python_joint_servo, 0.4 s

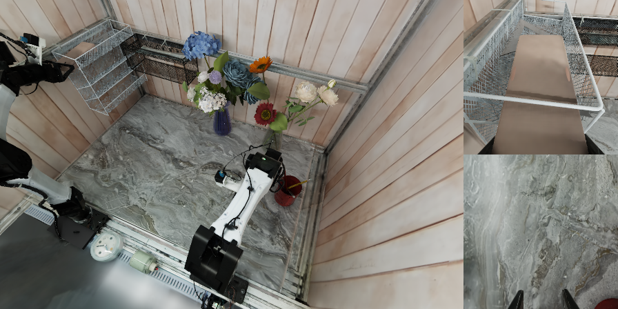R joints -7 85 78 -86 -19 -97, 240 -281 185, -1 34 -94, 100 -1 -2, 29. L joints 39 87 97 -33 34 12, 396 507 403, 94 5 -33, 5 -100 2, 64. Camera -42 -363 860, 54 21 -82, 38 -93 1
right.servo_j([-0.123, 1.480, 1.366, -1.503, -0.328, -1.696])
right.gripper.move(0.029)
left.servo_j([0.688, 1.518, 1.687, -0.571, 0.593, 0.213])
left.gripper.move(0.064)

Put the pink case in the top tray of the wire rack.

right.gripper.move(0.030)
left.servo_j([0.647, 1.577, 1.736, -0.492, 0.508, 0.172])
left.gripper.move(0.050)
